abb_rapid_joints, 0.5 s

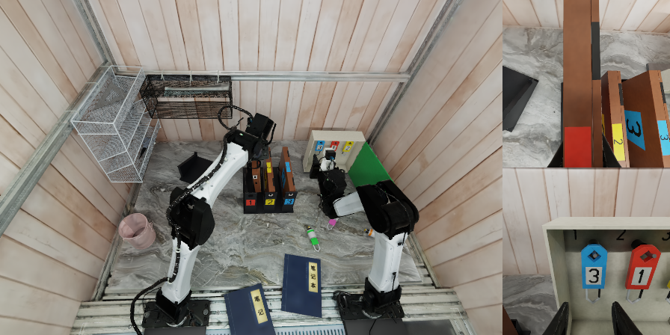R joints 14 119 49 71 15 -1, 521 -228 150, 100 -4 0, -4 -100 0, 42. L joints -32 124 126 -56 -14 -29, 486 45 223, 60 -10 -79, -2 -99 11, 22. Camera -106 90 878, 62 -3 -78, -4 -100 1
T_ROB_R: MoveAbsJ [13.7,119.4,49.3,70.8,15.5,-0.7], vmax, fine, tool0;
T_ROB_R: g_MoveTo 41.7;
T_ROB_L: MoveAbsJ [-31.8,124.1,125.9,-56.0,-13.8,-28.9], vmax, fine, tool0;
T_ROB_L: g_MoveTo 22.5;

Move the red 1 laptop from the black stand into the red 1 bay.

T_ROB_R: g_MoveTo 41.9;
T_ROB_L: MoveAbsJ [-31.6,126.1,125.2,-62.6,-13.5,-28.9], vmax, fine, tool0;
T_ROB_L: g_MoveTo 0.0;
